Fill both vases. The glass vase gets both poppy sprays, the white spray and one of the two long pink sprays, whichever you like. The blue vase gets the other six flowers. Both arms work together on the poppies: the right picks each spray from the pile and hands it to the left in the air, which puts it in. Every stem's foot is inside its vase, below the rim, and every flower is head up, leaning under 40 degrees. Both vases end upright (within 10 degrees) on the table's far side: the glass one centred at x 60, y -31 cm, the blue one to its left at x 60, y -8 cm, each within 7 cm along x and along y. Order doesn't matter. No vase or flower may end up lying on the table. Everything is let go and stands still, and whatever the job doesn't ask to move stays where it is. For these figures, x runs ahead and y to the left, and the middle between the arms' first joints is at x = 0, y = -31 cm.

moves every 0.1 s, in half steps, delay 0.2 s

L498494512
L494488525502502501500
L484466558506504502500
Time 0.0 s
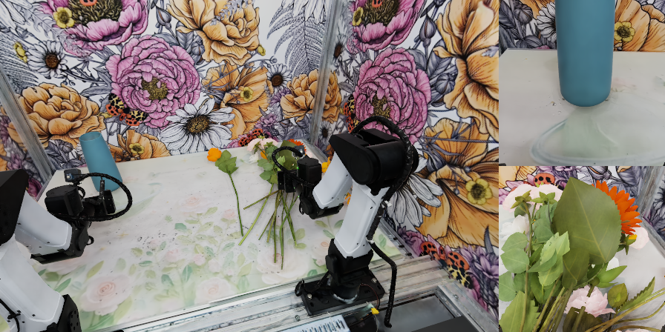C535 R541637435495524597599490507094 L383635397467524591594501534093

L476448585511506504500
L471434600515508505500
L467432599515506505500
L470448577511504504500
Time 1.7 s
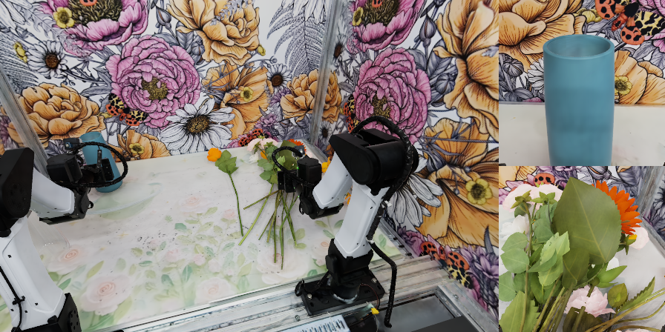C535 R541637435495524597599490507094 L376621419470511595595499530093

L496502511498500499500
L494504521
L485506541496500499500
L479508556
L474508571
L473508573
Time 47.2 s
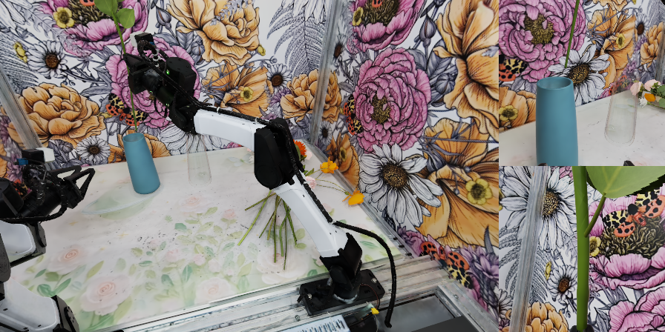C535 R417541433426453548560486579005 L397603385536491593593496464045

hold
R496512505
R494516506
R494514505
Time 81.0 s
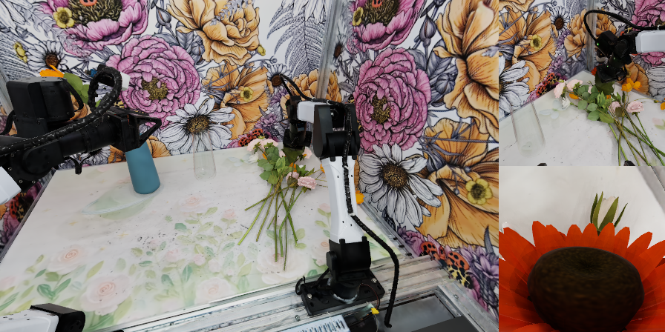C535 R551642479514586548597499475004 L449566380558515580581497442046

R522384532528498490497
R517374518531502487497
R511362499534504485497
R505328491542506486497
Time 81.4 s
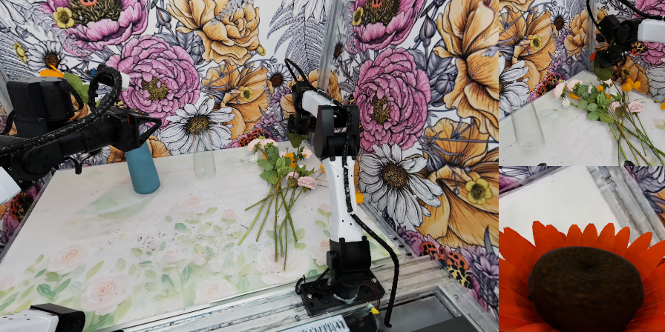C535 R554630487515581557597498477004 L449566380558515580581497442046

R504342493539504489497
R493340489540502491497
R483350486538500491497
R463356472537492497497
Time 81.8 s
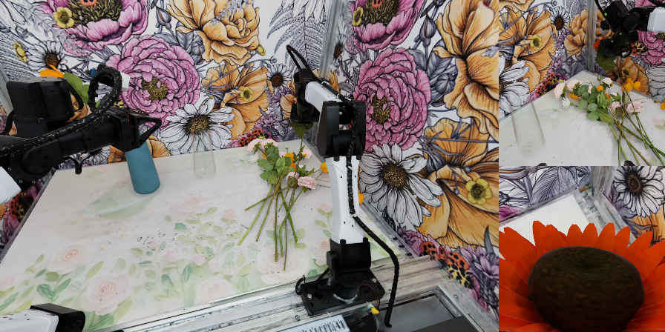C535 R556614485520573566597496475003 L449566380558515580581497442046

R448350459540484500497
R426348440542474507497
R442376457536478507497
R429382453536472513497
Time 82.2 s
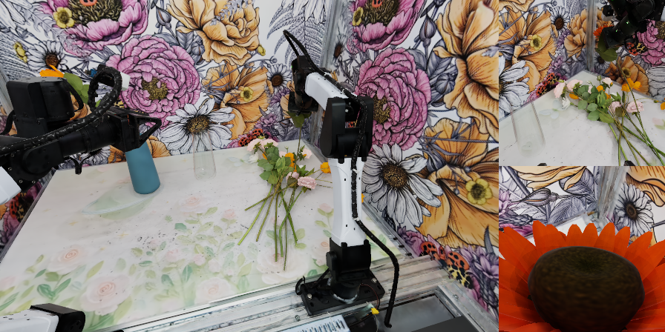C535 R551600480518565574598497479003 L449566380558515580581497442046

R428400457531472514497
R423416445527468515497
R421408444527468515497
R438410458527474513497
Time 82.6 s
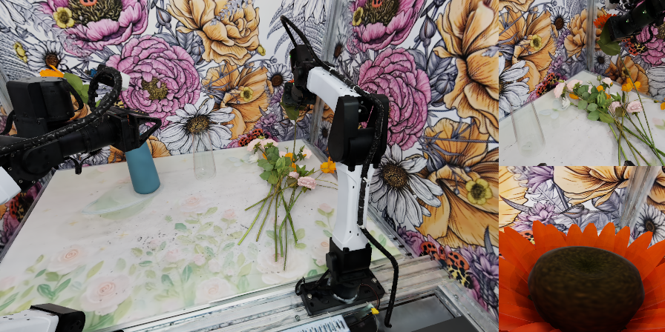C535 R542589472505558581600503491003 L449566380558515580581497442046

R441408459527476513497
R439414454527474513497
R431414445526472512497
R441420453526476512497
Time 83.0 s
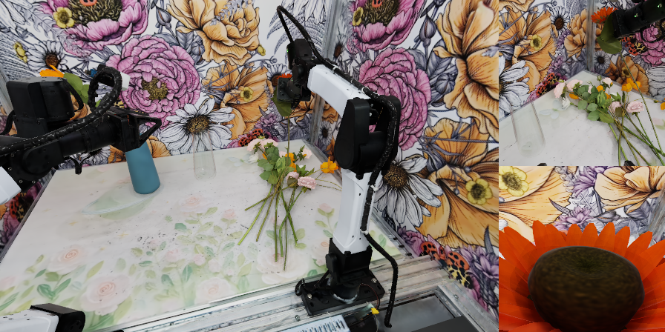C535 R533582465493553585600508504003 L449566380558515580581497442046

R441412453527476515497
R442414451527476515497
R434410444527472515497
R444418451526476512497
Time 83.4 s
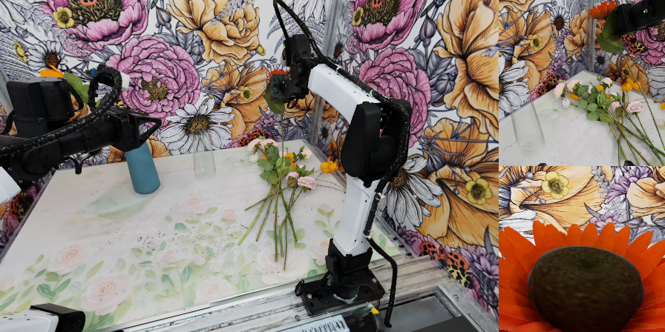C535 R524576458481548586598511516003 L449566380558515580581497442046

R433404440531472516497
R420392427535468517497
R402380411542462519497
R427394431539470516497
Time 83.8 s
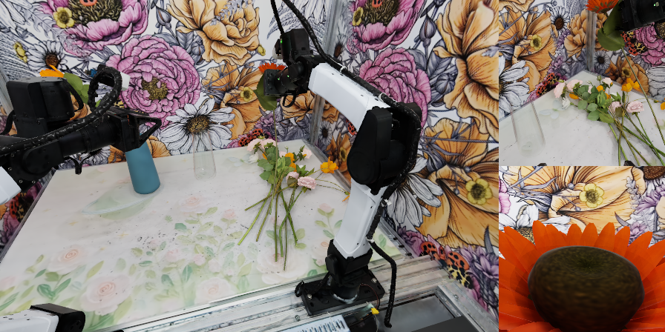C535 R515569451469542585595514528003 L449566380558515580581497442046

R431392433543472517497
R437400441541476517497
R431406437541476515497
R431404433543478515497
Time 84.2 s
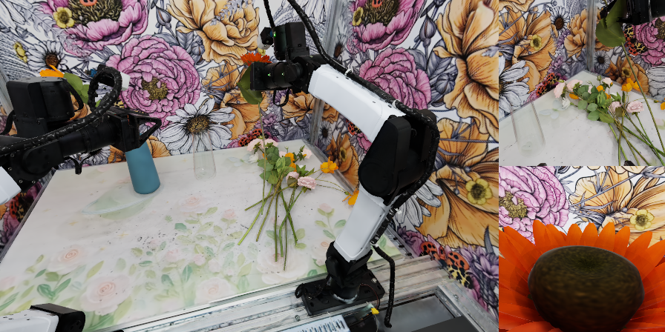C535 R501559440453529583588514545003 L449566380558515580581497442046

R455410449539484516497
R461410450539486516497
R460408448539486516497
R449408436541482517497
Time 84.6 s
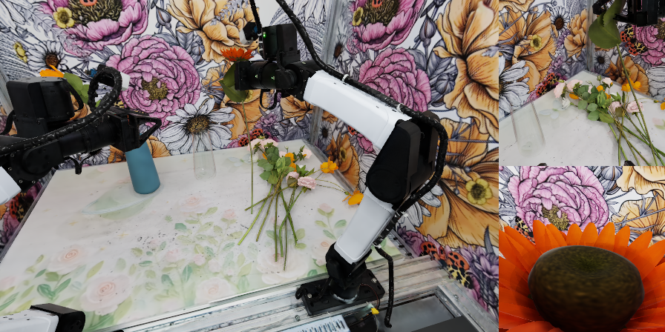C535 R489553432441517579581511558003 L449566380558515580581497442046

R459416441535486515497
R465414443536486518497
R463412443536486518497
R455410434538484518497
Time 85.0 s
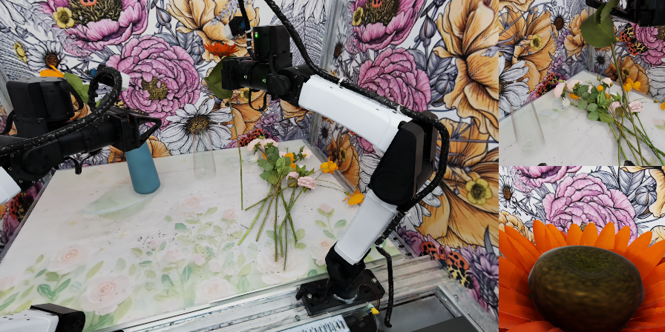C535 R479548424433507574574505567003 L449566380558515580581497442046

R465418443535486517497
R465422445533486516497
R461426444533486516497
R450430439533482516497
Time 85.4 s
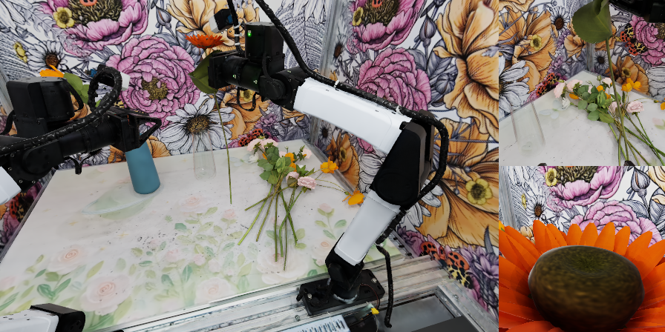C535 R471541416426496567567499574003 L449566380558515580581497442046

R457436449529486515497
R464442460525488514497
R472442462522490515497
R476438461521488515497
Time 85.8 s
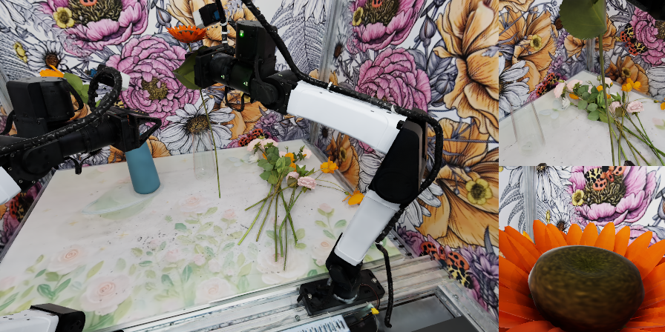C535 R463537409420488559560492579003 L449566380558515580581497442046

R483434461520490517497
R488432465520490517497
R491434468517492518497
R498438472516494517497
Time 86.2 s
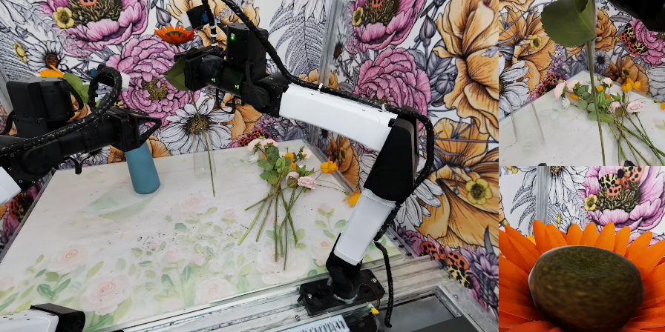C535 R457537405418486555557488581003 L449566380558515580581497442046

R498442474512494516497
R498444474512492516497
R494444473512492516497
R492446472512492514497
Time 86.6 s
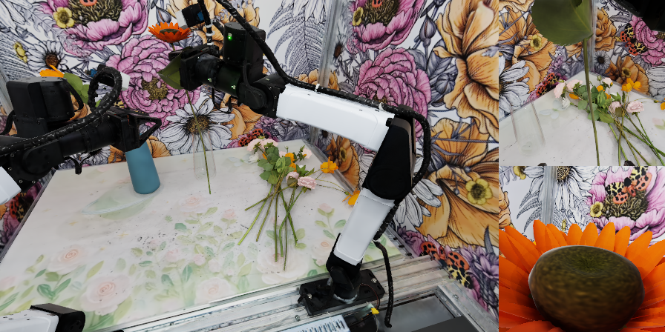C535 R455535404417483553555487582003 L449566380558515580581497442046

R498446474510494514497
R503446478510494516497
R508446480510496516497
R508448481508496515497
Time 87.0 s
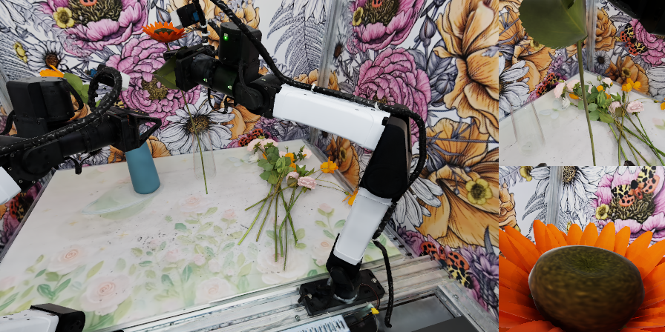C535 R453535402416483551554486583003 L449566380558515580581497442046

R508450481508496515497
R510448482508496515497
R509454484509496513497
R508466488505498510497
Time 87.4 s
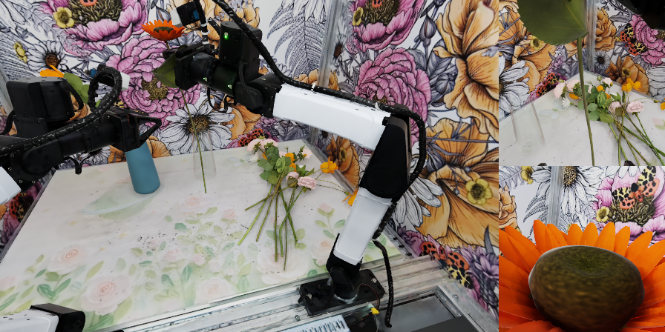C535 R453533402416481551553486583003 L449566380558515580581497442046

R504482493503498505497
R504492495
R505498497
R504500499
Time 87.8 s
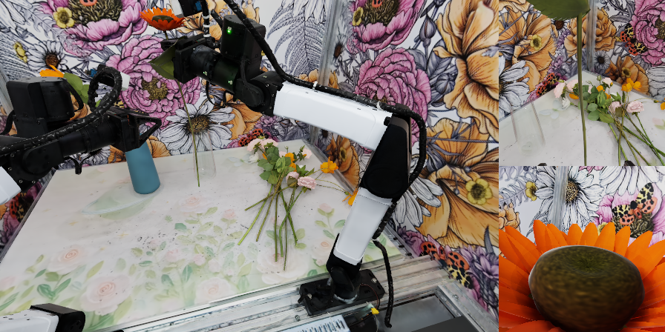C535 R453529400416476549553486584003 L449566380558515580581497442046

hold
hold
hold
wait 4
R499506502
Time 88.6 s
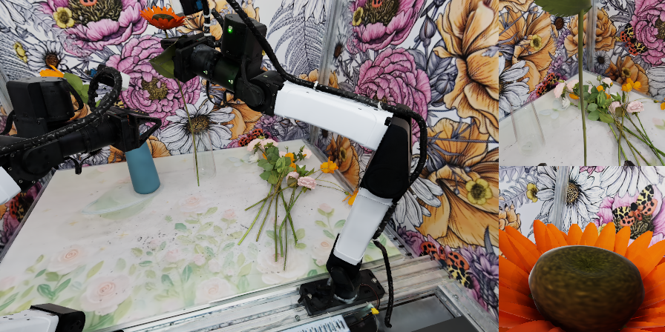C535 R454528400416475549553486584003 L449566380558515580581497442046

R497506503
R497506503
R497506503
R497504501
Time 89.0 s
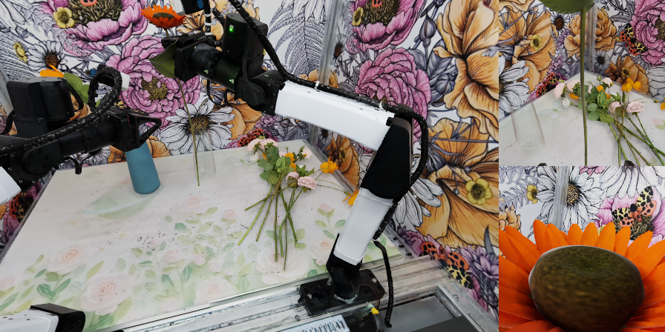C535 R454528400416475548553486584003 L449566380558515580581497442046

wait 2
L503498509500498500500
L509494519499496497500
L522490536497496495500
L534484552495496490500
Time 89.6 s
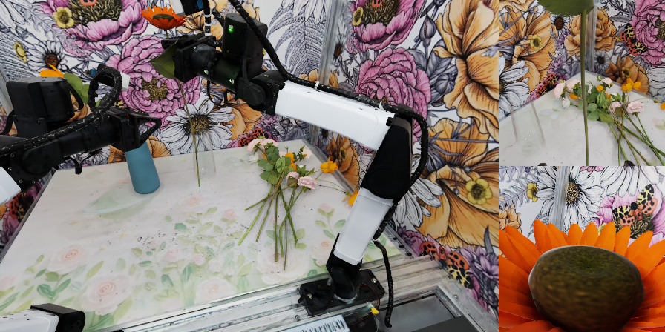C535 R454528400416476549553486584003 L449566380558515580581497442046

L546476562497498489500
L549472565499498489500
L535472549500498492500
L533476542502498492500
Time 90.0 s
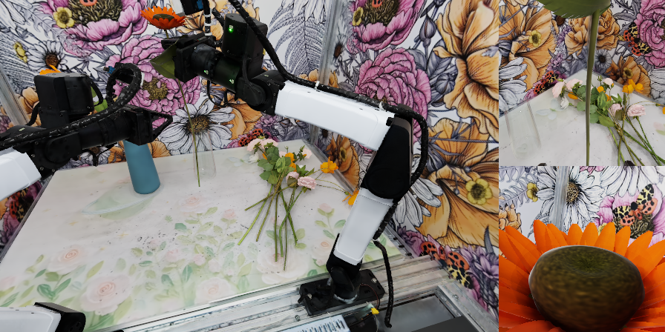C535 R454528400416476549553486584003 L454567388557517580582493443046

L529480536504500495500
L532482537504500495500
L525484529
L522486524
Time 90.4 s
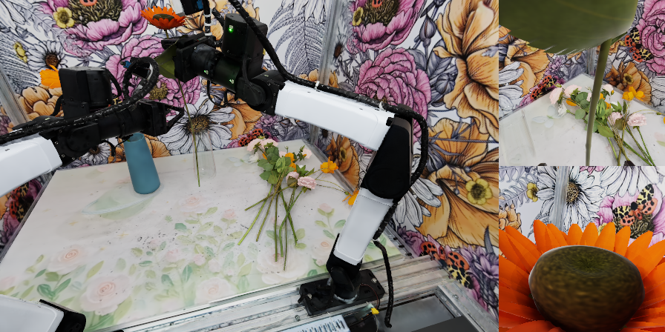C535 R454528400416476549553486584003 L459566395557517580582491443046

L521486519
L523484520
L523488522503502499500
L521490519
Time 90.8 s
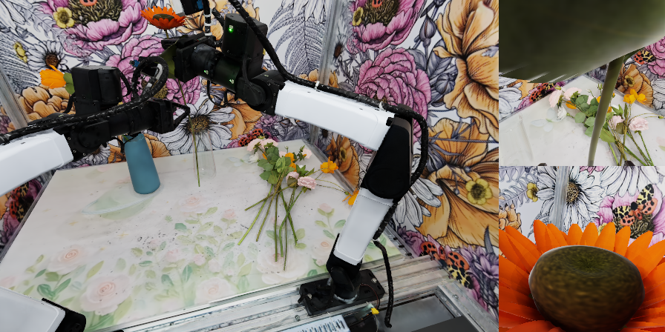C535 R454528400416476549553486584003 L461567398557516581582491444046

L519490519
L521492515501504498500
L519492512
L518490510
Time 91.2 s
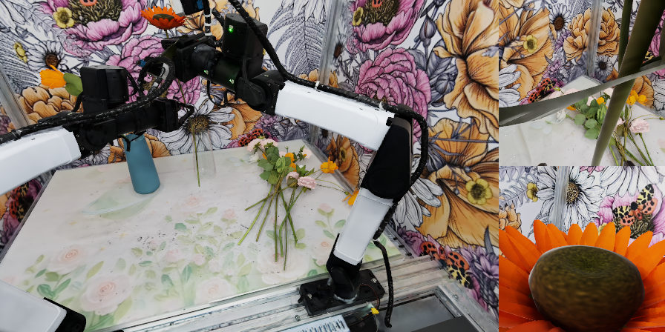C535 R454528400416476549553486584003 L463568401557517580582491443046

L515488505
L513486504
L513486504
L513488504503502499460
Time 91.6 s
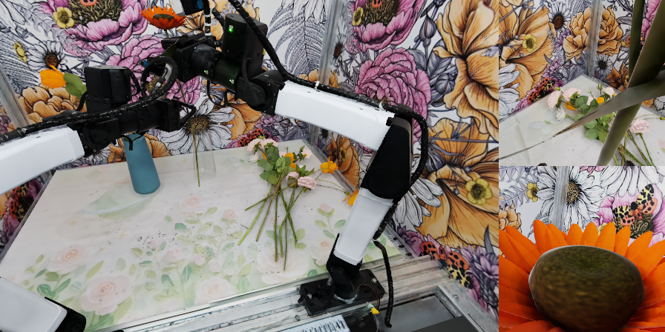C535 R454528400416476549553486584003 L463568402557517580582491443046

L511490504503502499460
L510492503501502498475
L503494503
L503494503
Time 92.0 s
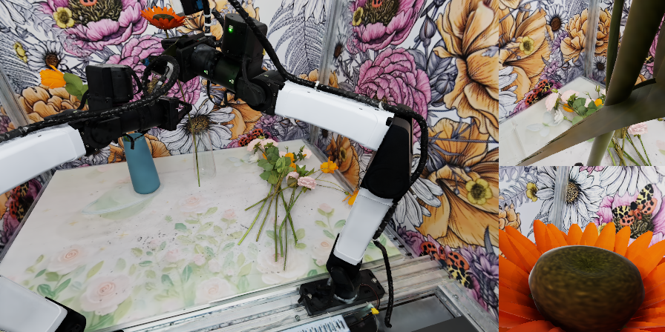C535 R454528400416476549553486584003 L465567402558517580581491442004

L502496501
R497502497
R497504497
R497504497
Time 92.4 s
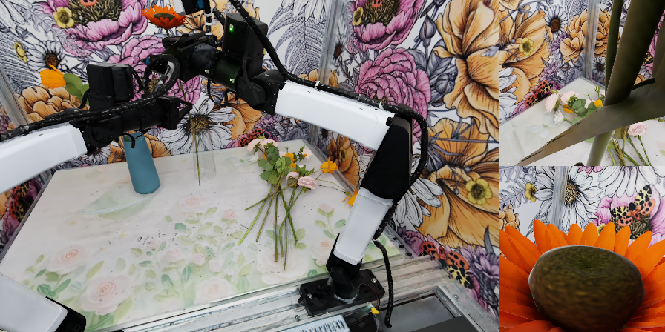C535 R454528400417475549553486583003 L465567402558517579581491442003

R497504497
R497504497
R496504499
R497504497
R499504497
R496504499
R496504499
R499502497
R499502497
R498504499
R498504499
R498502499500500500521
R498502499500500500521
R498504499501500498516
R502506507 L498506499504500508498
R503506509 L500508500504500508498
R503506509 L500508500504500508498
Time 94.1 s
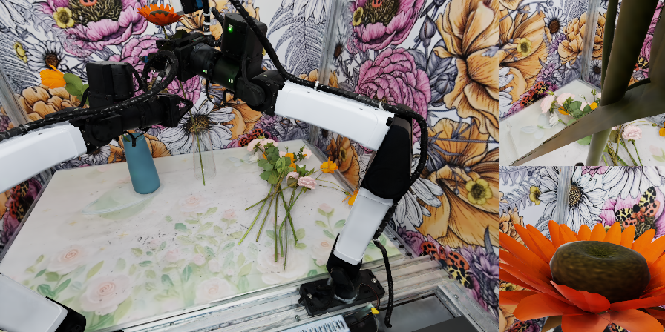C535 R453527399416475548552487584023 L466566402559516579581487443003

R503506509 L498506499504500508498
R502506507 L498508499503502505498
R506506502 L500508500
R511506499 L503508499
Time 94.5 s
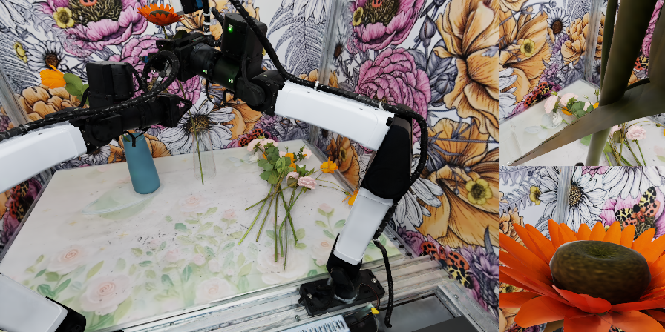C535 R453527399416475548552487584023 L465566402557516580582489444003

R524506491 L503506497
R537502482 L503502497
R558498470499502497500 L491490501501498498498
R573492462 L479482506502492494498
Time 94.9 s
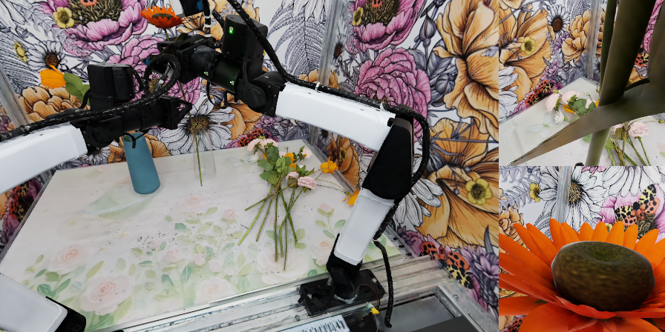C535 R454529398416476548552486584023 L465567402558517580582490443003

R584496465494506500494 L454468513501482490498
R589502471491510503494 L429452520502472486498
R570502482491510503500 L432452517502474486498
R559520499485514502500 L427436513505472485498
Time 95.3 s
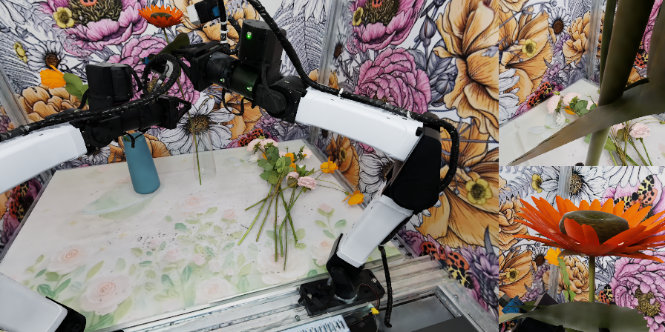C535 R463532394415480549552486584020 L463566403557516581582491444003

R551530510479518500500 L423428512505470483498
R554546516474520496500 L412420513508466481498
R548530515479518500500 L429436507505472485498
R552528516479520502500 L426444509504472487498
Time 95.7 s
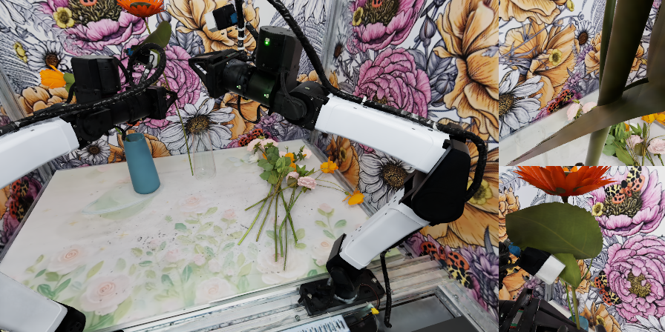C535 R471537392417485554556491583018 L454560407548511587588489454003

R552534520477522501500 L423446512504472489498
R557546524473524500500 L409442518505468489498
R548532521479520500500 L427456513504472489498
R549532519479520502500 L429470520500472492498
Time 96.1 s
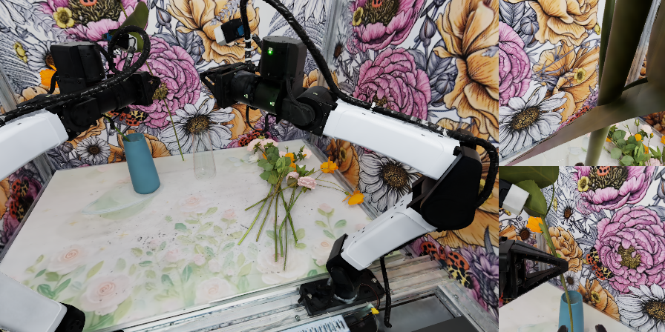C535 R476545395421494561562497579018 L444552410537504593592488463003

R550536520477522501500 L426480530501470496498
R556546521475524501500 L409472539505466497498
R547530517481520500500 L425480531503472499498
R548532515479520500500 L425482533504472501498
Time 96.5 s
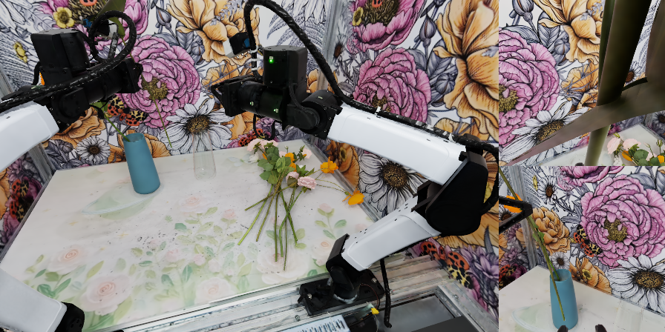C535 R481553398427504568568504573018 L434546413526500597596488474003

R549534517477522501500 L422482537505470504498
R555544519475524501500 L407476543508466507498
R546532514481520500500 L425482533505472504498
R550538515479522500500 L430484531505474504498
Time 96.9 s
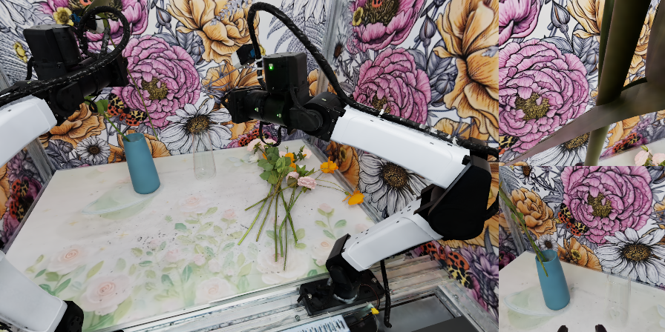C535 R486561401433515573574510566018 L424543418514497599599491486003

R555546519475524499500 L430484531505474504498
R555544519475524499500 L430482529505474504498
R557552520473526498500 L438488525504478501498
R557556520471526497500 L452494521503482499498
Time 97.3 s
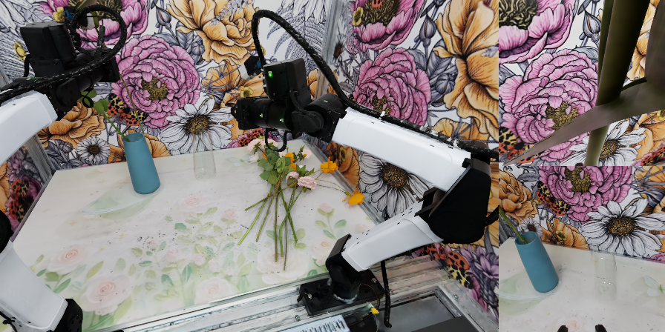C535 R492569404441526576580514558018 L414542424504495600600495496003

R553550518473524498500 L462494515501486498498
R552556520471526497500 L472492510501490498498
R550562520470526497500 L477494506501492496498
R543558517474522496500 L480494504499492496498
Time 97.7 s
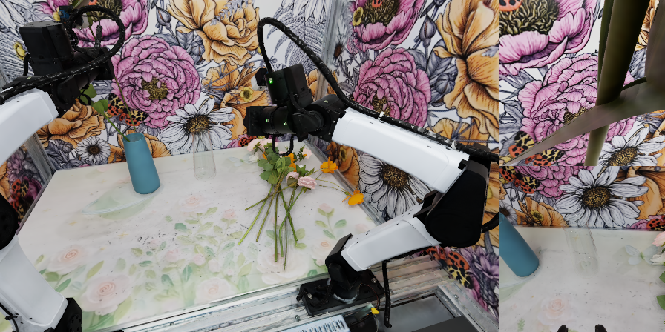C535 R500578407451539578587519546018 L409542427498494600600497502003

R545562518472522496500 L482496503499492496498
R547564519470522495500 L482498503499492496498
R541554517473520498500 L482500505499492496498
R541560517470520497500 L484500504499494496498
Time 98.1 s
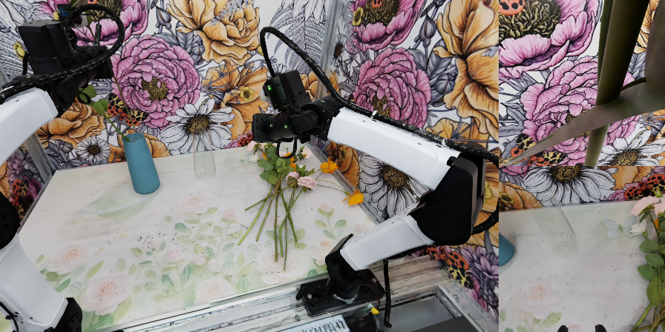C535 R507589411462552577592520532018 L408541427497493600600497502003

R541562515470522497500 L489502503
R540554514474520496500 L493504502
R541556517472520496500 L497504501
R543558517472522496500
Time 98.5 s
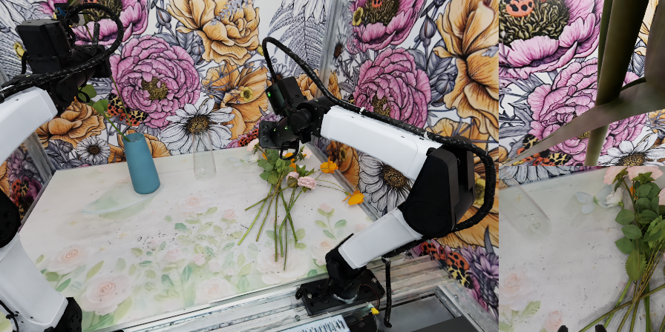C535 R514600415473565571596520518018 L406540427494492600600497505003

R539550516474520496500 L502504501
R539552516474522496500
R540550519473522498500
R538542518478520497500
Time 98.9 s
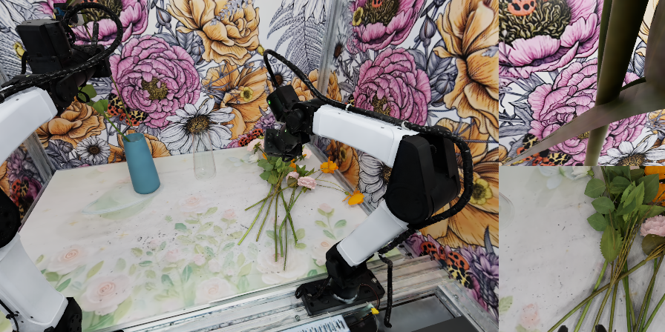C535 R520611418484576563598517505018 L406540427494492600600496506003

R540542521476522497500
R537542522476522497500
R535534523480522498500
R537538524478522497500
